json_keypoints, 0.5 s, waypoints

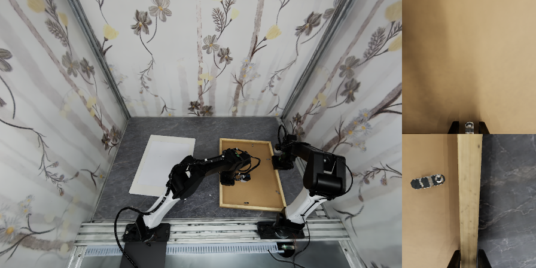R 311 -382 28, 9 -1 -100, -10 -99 0, 13. L 234 -73 24, 1 4 -100, -100 8 -1, 16. Camera -137 74 880, 64 -2 -77, -2 -100 1
{"right": {"points": [299.4, -381.7, 147.3, 312.3, -366.0, 27.9, 308.9, -398.8, 27.8]}, "left": {"points": [232.7, -78.0, 144.3, 215.8, -71.4, 24.2, 252.1, -74.3, 24.5]}}

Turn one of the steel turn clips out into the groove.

{"right": {"points": [299.4, -381.6, 147.3, 311.6, -372.3, 27.9, 309.6, -392.2, 27.8]}, "left": {"points": [236.3, -76.4, 172.7, 219.5, -69.6, 52.7, 254.7, -72.8, 52.8]}}
